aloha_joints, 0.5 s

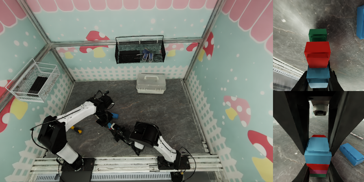R joints 66 129 35 86 11 3, 218 109 57, 56 81 -14, 82 -57 -2, 31. L joints -31 98 71 -65 14 -83, 229 122 97, -15 -18 -97, 80 -60 -1, 31. Camera -100 -79 898, 62 0 -79, -1 -100 -1
[-0.547, 1.706, 1.237, -1.139, 0.242, -1.445, 0.34, 1.147, 2.243, 0.612, 1.496, 0.185, 0.046, 0.34]

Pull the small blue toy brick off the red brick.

[-0.547, 1.666, 1.267, -1.183, 0.248, -1.445, 0.00, 1.148, 2.245, 0.615, 1.416, 0.185, 0.047, 0.00]
